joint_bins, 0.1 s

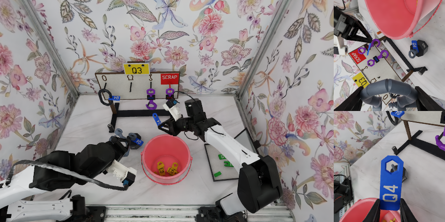R joints 24 85 65 -19 -41 1, 321 -39 234, 26 84 -48, 76 -48 -44, 28. L joints -70 56 69 -59 -33 84, 169 104 306, 72 -36 -59, -31 60 -74, 75. Camera -130 -55 880, 64 0 -77, 0 -100 1

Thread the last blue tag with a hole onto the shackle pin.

132 131 128 137 124 121 0 124 126 126 125 122 138 90
